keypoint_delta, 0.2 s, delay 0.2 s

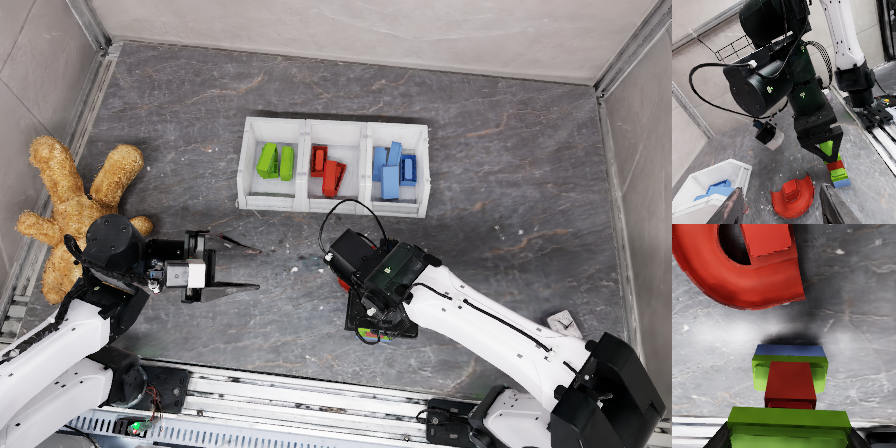R 82 788 162, -2 100 -1, 99 2 -13, 63. L -112 656 210, 100 0 -7, -7 42 -90, 47. Camera 878, 1 92 39, 100 -2 0

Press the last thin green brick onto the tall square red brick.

R500502500513501498488500501 L500500500500502496501499504
